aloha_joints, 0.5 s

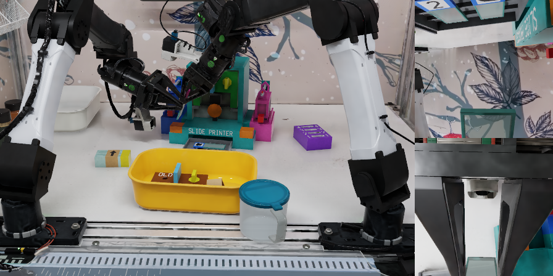R joints 39 112 94 -38 -16 -33, 365 45 145, 25 55 -79, 95 -27 11, 43. L joints -13 128 99 -66 68 -78, 375 68 121, -22 -91 -37, 95 -28 11, 25. Camera -704 -27 467, 93 2 -37, 3 -100 0
[-0.219, 2.240, 1.736, -1.152, 1.196, -1.356, 0.27, 0.679, 1.954, 1.643, -0.655, -0.271, -0.575, 0.45]

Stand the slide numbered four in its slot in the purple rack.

[-0.219, 2.240, 1.736, -1.152, 1.196, -1.356, 0.22, 0.679, 1.954, 1.643, -0.655, -0.271, -0.575, 0.20]
